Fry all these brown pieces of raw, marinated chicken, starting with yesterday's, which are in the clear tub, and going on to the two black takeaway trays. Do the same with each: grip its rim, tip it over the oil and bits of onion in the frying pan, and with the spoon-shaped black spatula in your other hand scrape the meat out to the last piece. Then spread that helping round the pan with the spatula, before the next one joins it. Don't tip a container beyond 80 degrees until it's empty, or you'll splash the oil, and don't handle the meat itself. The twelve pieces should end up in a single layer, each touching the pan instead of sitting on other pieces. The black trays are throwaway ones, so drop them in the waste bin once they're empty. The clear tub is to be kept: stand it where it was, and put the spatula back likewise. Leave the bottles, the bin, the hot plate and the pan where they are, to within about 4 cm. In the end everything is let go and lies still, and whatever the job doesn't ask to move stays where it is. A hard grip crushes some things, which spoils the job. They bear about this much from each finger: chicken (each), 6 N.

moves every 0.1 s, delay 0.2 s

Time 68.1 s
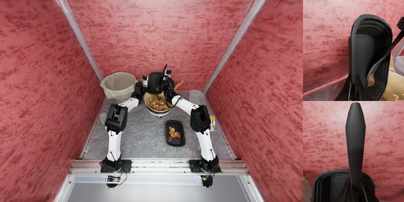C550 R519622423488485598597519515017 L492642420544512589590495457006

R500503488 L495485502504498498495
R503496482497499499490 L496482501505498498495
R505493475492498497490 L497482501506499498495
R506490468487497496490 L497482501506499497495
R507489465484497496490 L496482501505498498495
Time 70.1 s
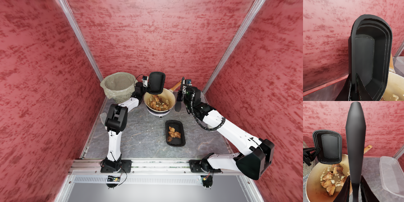C550 R549619374497532595600501503017 L492640421543510590590495457006

R509498494499501497490
R508498495
R506498497
R504500499
hold
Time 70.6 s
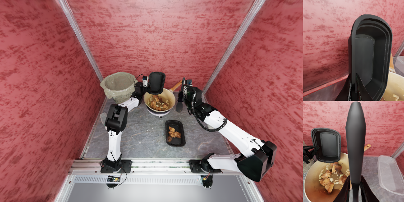C550 R551618373498533595600499502017 L492640421543510590590495457006

hold
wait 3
L497490499499499498495
L493480499498499497495
R490497509502501501490 L484457497496497493495
R480493517505502501490 L477437495494496490495
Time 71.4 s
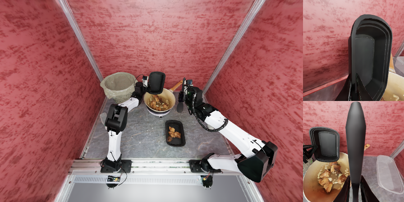C550 R551618373499533594600498502017 L492638421543510590590495458006

R458486537510503500490 L468426494491494488495
R438476553516504501490 L464425494489494487495
R429477561519506502490 L460443494486494488495
R433484559519508503490 L458465494482495490495
R444505552515509503490 L449492495481495493495
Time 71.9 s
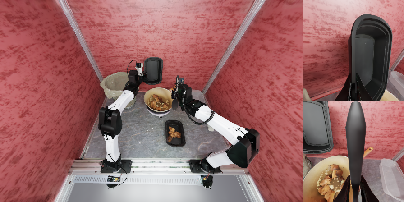C550 R536619386502527596600495499017 L481600419537500593592483463006

R451521546512510503490 L442506496481496494495
R465532533509508503490 L433517495483497496495
R474536522507506503490 L427516493487497497495
R486532511507504504490 L425512490491498498495
R491527505507503504490 L427511488493499498495
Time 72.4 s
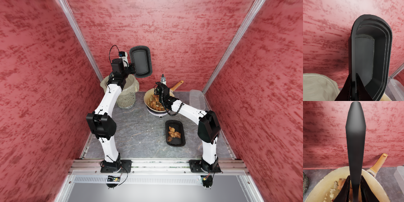C550 R518635403512518598599493489017 L451590416526509596594473477006

R498518515506498504490 L433520489493501498495
R501513529504494503490 L437529492492502498495
R503508540502490502490 L448548496492503498495
R508504548501488502490 L455560498493504498495
R507505549501486501490 L468576499494505498495
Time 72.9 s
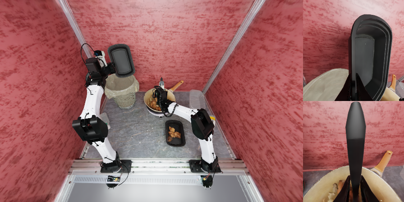C550 R519639408510514598599497490017 L422589411519509598595472484006

R503505547500484500490 L475579500498505499495
R492506532499480500490 L488553501501505500495
R483506518499476499490 L497523501504505501495
R474507499499471499490 L503498502506504502529
R469507488499467499490 L504500502504504501529
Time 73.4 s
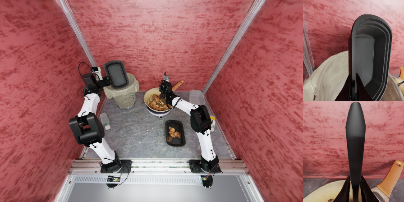C550 R525639424495513599600499506017 L411613409521516597593468485009

R468507478499465500490 L502506501501503500527
R466507472498463500490 L502510500499503500507
R464507469498463500490 L494509474
R464507467498462500490 L486507448497501499500
R463507468498464500490 L484502428497501500494
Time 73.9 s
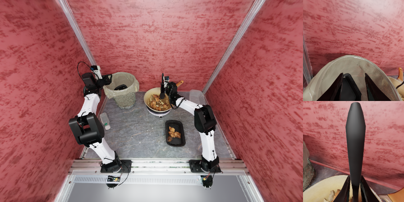C550 R519639419464513592593499537017 L412611408524512596593470481040

R463507469497465500490 L488489423499502502494
R458507480497473500490 L507496430497507506495
R453507490497481500490 L522515438491510507500
R448507502497488500490 L539540448484514509500
R444507509498492500490 L550555454479517510500
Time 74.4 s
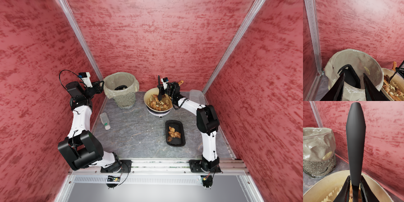C550 R510639412437513577577499563017 L408605379524510597595477479033

R443509509498494500490 L558563456476518513500
R448510510497496500490 L565565456475519515500
R470512499497497499490 L569567454474520516500
R490513488497497499490 L565567452473518518500
R507512475497495500490 L560568453473516518500
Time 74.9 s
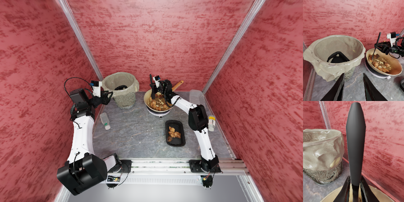C550 R492639416432512572573499569017 L434617360542533584590493458033

R516509466497493500490 L556568453472515519500
R517509464496492499490 L546563457474512518500
R516508466496491500490 L536557462476509517500
R496508478497492500490 L520548471480504513500
R476507488497493500490 L510540478483501510500
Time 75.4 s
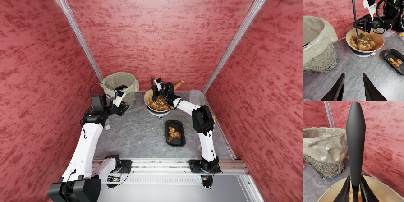C550 R499639406430513570571499571017 L457630346550555567579501439033

R460502497498494500490 L501532486486499507500
R451497501498495500490 L498526490488498505500
R466474497498499500490 L498523491489499504500
R488455491497503500490 L498522492490499503500
R525447483496514500490 L499521492490499502500
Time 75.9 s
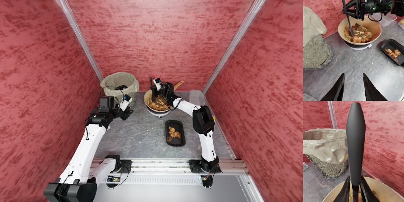C550 R491635405428512568569499573017 L459634343547562562578503438033

R551437474498523501490 L499520492490499502500
R569435464500530502490 L499519493491499502500
R577441462500533502490 L500515495493499501500
R580466462496533501490 L500510498495499500500
R581490462492533500490 L500505499
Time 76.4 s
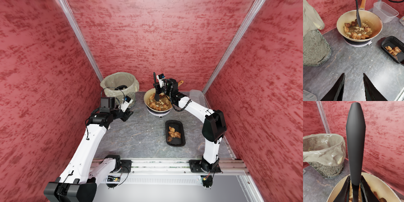C550 R508617395448515584585498553017 L459638341546567558578501438033

R580512461488532498490
R581520460486531498490
R573519465488527498490
R564516468489524499490
R545512477492517500490
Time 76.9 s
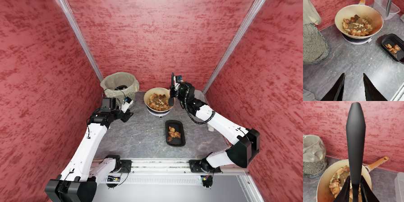C550 R539615379483526595598498518017 L459640340545569557578499438033

R530511484493512500490
R516510492495507501490
R508508496497504501490
R503505498498502501490
R502502499
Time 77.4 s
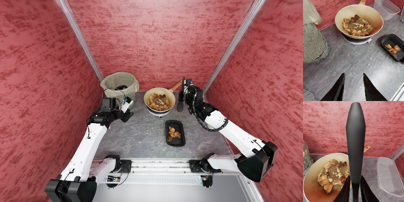C550 R551618373498533594600497503017 L459640340545569557579499438033

hold
hold
hold
hold
R500498499
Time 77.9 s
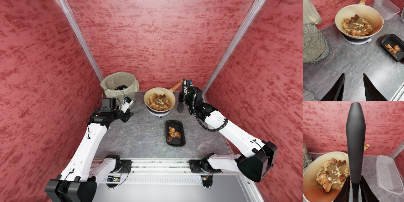C550 R551619373499534594600497502017 L459640340545569557579499438033

R500498499
hold
hold
hold
hold
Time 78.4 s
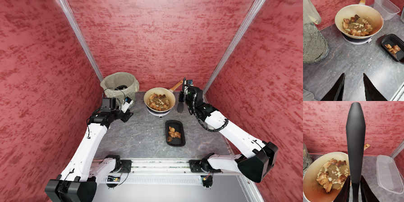C550 R552618373499533594600498502017 L459640340545569557579499438033

L510505497497499499500
L519511493494497497500
L539526486487492494500
L552536481482486492500
L560542480479481491500
L560542483478476491500
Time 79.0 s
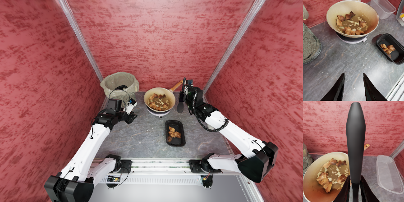C550 R552618373499533594600498502017 L472647335549573548578489438033

L559543489477472490500
L560544490477471490500
L561543490477471489500
L563542489478472488500
L558537491480474489500
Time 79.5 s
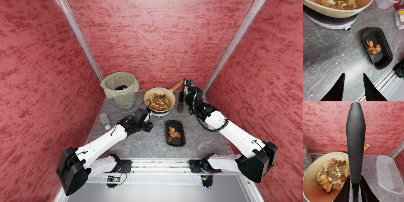C550 R552618373499533594600498502017 L499666323548582532585465461033

L554532492482476490500
L540520498488480491500
L531509503493484492500
L520497508498488494500
L512494509500492496500
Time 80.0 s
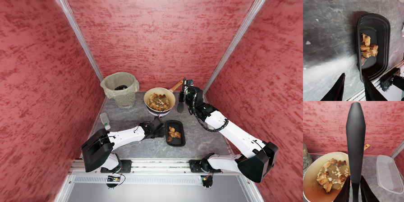C550 R552618373499533594600498502017 L517681317549584522587452490033

L507495508501495499500
L504497507502497500500
L503498506502498501500
L503498506502498501500
L502499505
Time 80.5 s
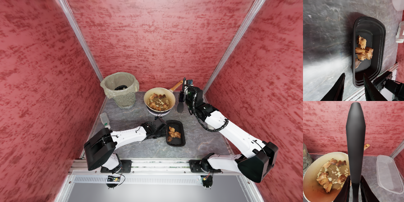C550 R552618373499533594600498502017 L520680318551582525585448496033

L500500503
hold
hold
hold
hold
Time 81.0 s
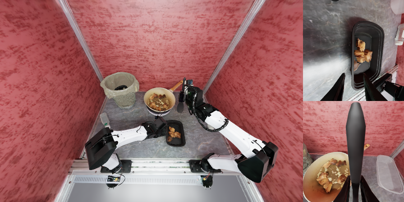C550 R552618373499533594600498502017 L520679319551582527586448496033

hold
L499501498
L499501499
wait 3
L506511501500501501500
L511519503500502501500
L513520504
L514516506501502498500
L516507508503502496500
L517503508503502495500
